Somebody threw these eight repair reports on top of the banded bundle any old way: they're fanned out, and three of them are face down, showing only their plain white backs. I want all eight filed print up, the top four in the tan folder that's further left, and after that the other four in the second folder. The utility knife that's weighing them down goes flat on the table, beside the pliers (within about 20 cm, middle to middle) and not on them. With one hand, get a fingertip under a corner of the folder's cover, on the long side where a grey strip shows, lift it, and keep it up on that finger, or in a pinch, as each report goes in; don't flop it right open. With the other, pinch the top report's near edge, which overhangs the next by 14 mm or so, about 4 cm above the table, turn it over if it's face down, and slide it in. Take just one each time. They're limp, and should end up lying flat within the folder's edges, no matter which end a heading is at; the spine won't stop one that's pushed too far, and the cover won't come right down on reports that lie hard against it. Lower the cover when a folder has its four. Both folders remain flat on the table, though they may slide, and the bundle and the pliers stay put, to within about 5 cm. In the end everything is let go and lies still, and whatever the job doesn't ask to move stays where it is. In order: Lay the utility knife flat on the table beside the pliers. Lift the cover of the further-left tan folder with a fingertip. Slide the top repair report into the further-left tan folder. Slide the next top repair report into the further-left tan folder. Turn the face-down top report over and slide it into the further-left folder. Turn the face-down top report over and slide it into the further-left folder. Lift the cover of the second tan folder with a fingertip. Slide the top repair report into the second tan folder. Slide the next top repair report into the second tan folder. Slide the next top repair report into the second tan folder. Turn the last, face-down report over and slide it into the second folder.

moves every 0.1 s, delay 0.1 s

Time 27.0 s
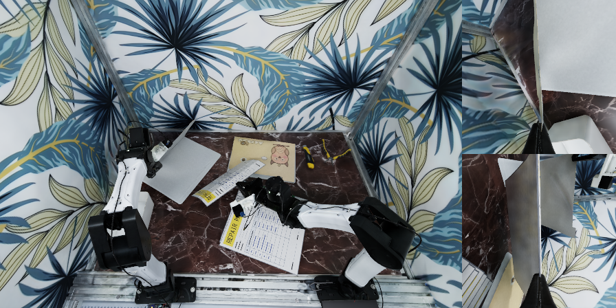C551 R500684364424530557481405524001 L417680379474584548569551449002

R451476534518468521500
R464480524514477516500
R475483517512484512500
R484481504510489510500
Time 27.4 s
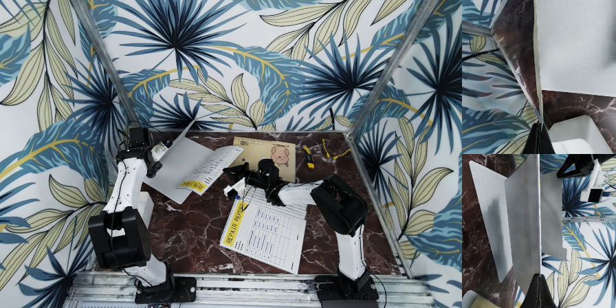C551 R488685379410515540490402514001 L417680379474584548569551449002

R488479499510492509500
R491481497509494507500
R492483497508495507500
R492484498507495506500
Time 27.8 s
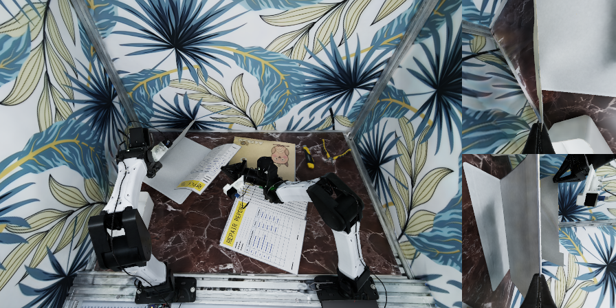C551 R487684379408512537492401512001 L417680379474584548569551449002

R492484498507495506500
R494486498507496506500
R496488498506497505500
R498491499504499503500
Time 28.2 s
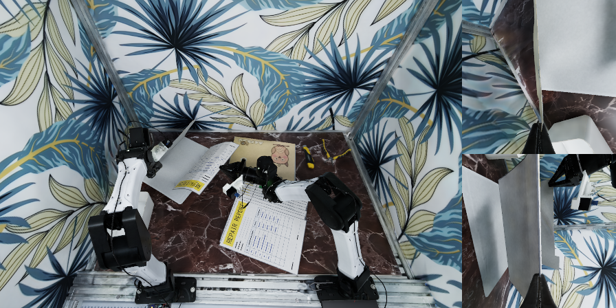C551 R485682379406508534495400508001 L417680379474584548569551449002

R499494500503500502500
R499496500
hold
hold
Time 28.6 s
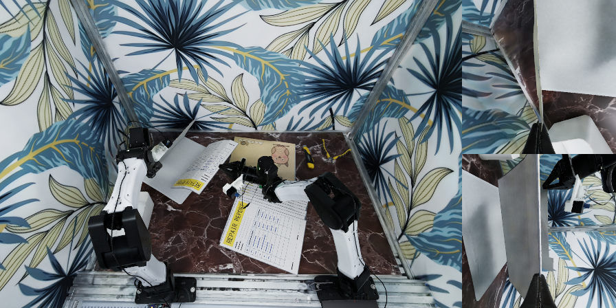C551 R485680379406504533497400504001 L417680379474584548569551449002

R501502501
R501502501
R501502501
R501502501
R501502501
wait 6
R496508503498500498500
R492514506497501497500
R481527514495501494500
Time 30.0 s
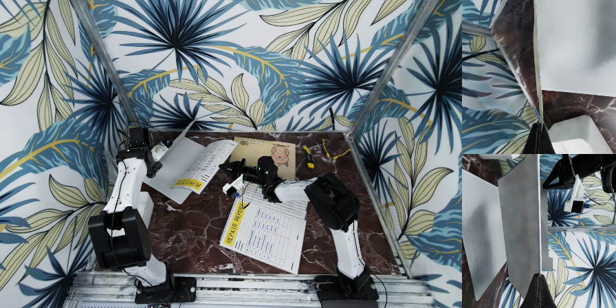C551 R485680379406504534497400504001 L417680379474584548569551449002

R472538520494502492500
R462548522492501489500
R458555520490501487500
R461556516489500484500
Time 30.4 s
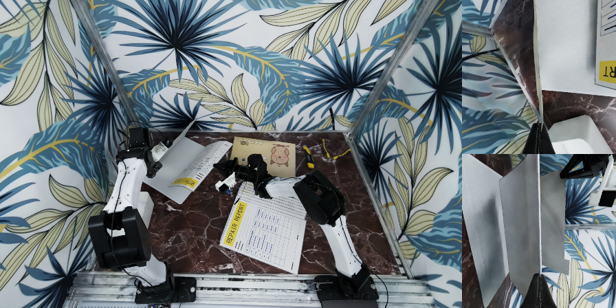C551 R476690387407512535491401509001 L417680379474584548569551449002

R466555514488500483500
R474552510487499482500
R478550507487499481500
R481547504487499482500
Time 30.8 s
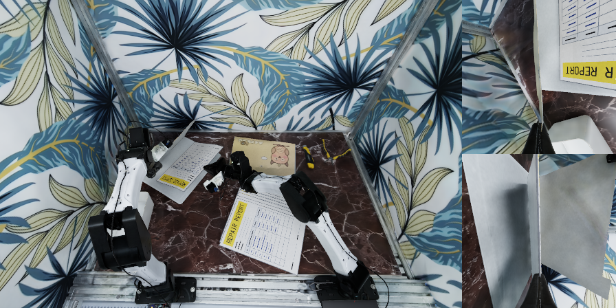C551 R465704394410527534478404518001 L417680379474584548569551449002

R481543503488499483500
R483531501492499488500
R485521500495498492500
R492515496496498495500
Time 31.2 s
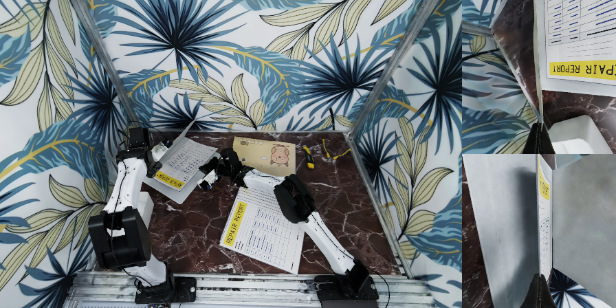C551 R459711398414540532467409524001 L417680379474584548569551449002

R495510495497498497500
R497509493498499497500
R497507494
R496506494
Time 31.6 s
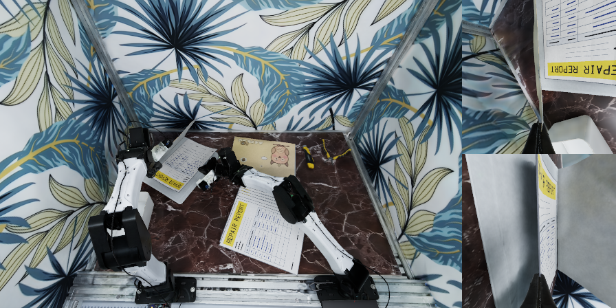C551 R458713399415543532464410526001 L417680379474584548569551449002

R496505494
R496504495
R497503496
R498502498
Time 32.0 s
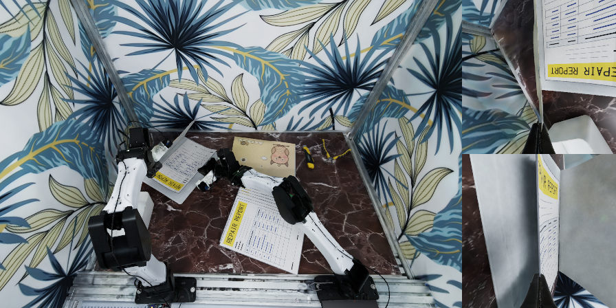C551 R458714398416544531463411526001 L417680379474584548569551449002

hold
hold
hold
hold
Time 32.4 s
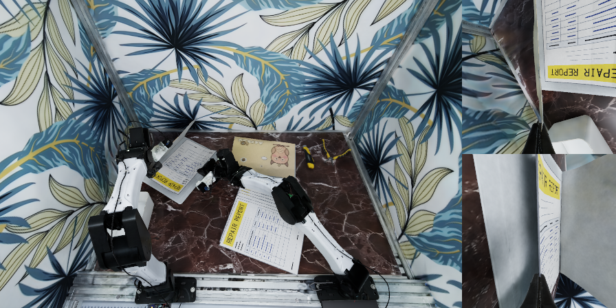C551 R457715397416544531463411526001 L417680379474584548569551449002

R501498500500499501540
R501497499500499502540
R506491496501499502535
R512484493501499502511
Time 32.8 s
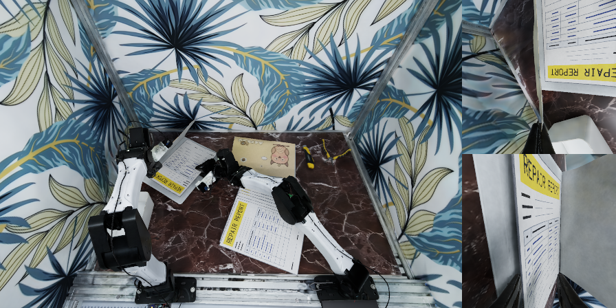C551 R457715397416544531463411526041 L417680379474584548569551449002

R525470488501501502506
R536455485501503502500
R547443477501512502500
R551430474503520504500
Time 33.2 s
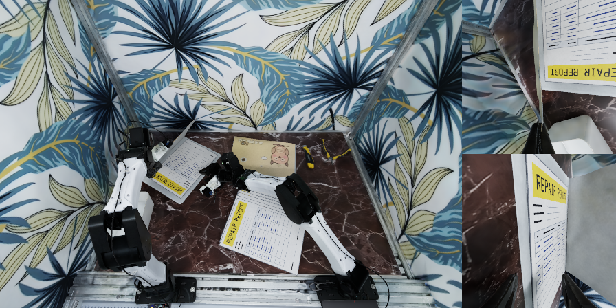C551 R465715390417549529459414529049 L417680379474584548569551449002

R555432466503531504500
R553439460502538503500
R550455447500541502500
R551468441498543501500
